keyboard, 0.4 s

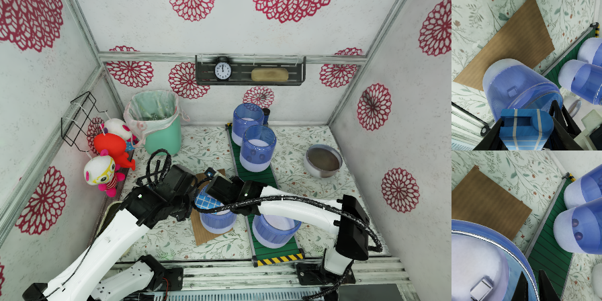R 32 702 393, -9 69 71, 65 -50 57, 10. L -96 648 310, 25 85 47, 33 -53 78, 44. Camera 888, 2 78 62, 100 -2 0

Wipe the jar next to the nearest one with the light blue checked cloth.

R> x10 L> a7 r4 w6 i1 e9 x44
